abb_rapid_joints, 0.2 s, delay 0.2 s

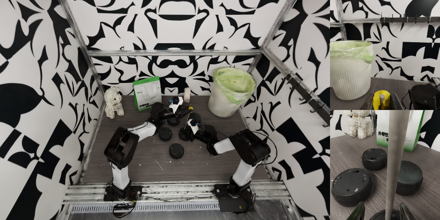R joints 25 104 30 59 -24 -7, 356 -59 97, 61 75 -24, 78 -63 0, 43. L joints -31 106 66 54 48 -10, 358 -62 299, 15 -98 14, -99 -15 -1, 22. Camera -129 98 898, 63 -3 -78, -2 -100 2
T_ROB_R: MoveAbsJ [24.9,104.0,30.0,58.8,-24.3,-6.8], vmax, fine, tool0;
T_ROB_R: g_MoveTo 43.3;
T_ROB_L: MoveAbsJ [-30.7,105.7,65.8,54.2,48.4,-9.6], vmax, fine, tool0;
T_ROB_L: g_MoveTo 21.7;

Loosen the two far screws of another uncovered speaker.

T_ROB_R: MoveAbsJ [25.0,103.9,30.4,58.7,-23.8,-6.9], vmax, fine, tool0;
T_ROB_R: g_MoveTo 43.5;
T_ROB_L: g_MoveTo 0.0;
